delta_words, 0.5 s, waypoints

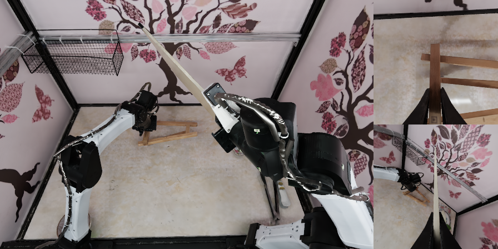R 79 345 333, -35 29 89, 76 -46 45, 8. L -176 737 603, -1 88 47, 100 3 -2, 20. Camera 873, 1 77 64, 100 -1 0

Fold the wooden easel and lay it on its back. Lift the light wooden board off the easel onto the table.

R left 12 up 6 near 1 ccw 3 tipleft 1 close 8 L right 17 up 43 away 21 tipaway 9 ccw 2 tipright 4 close 20
